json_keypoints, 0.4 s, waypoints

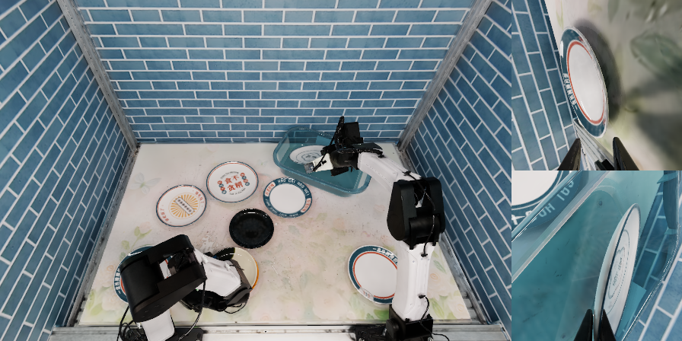R 555 -192 108, 56 24 -79, 73 30 61, 5. L 133 296 49, 31 80 -51, -23 -46 -86, 29. Camera -127 67 878, 64 -1 -77, -1 -100 0
{"right": {"points": [487.6, -220.9, 202.5, 545.9, -195.4, 100.0, 564.3, -187.9, 115.4]}, "left": {"points": [95.7, 200.7, 110.5, 127.7, 285.1, 27.7, 138.9, 307.9, 69.8]}}

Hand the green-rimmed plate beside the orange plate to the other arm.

{"right": {"points": [490.3, -221.6, 162.9, 553.7, -194.8, 64.1, 567.9, -188.9, 76.8]}, "left": {"points": [113.4, 221.6, 86.8, 151.8, 298.7, -0.5, 162.0, 324.4, 41.0]}}
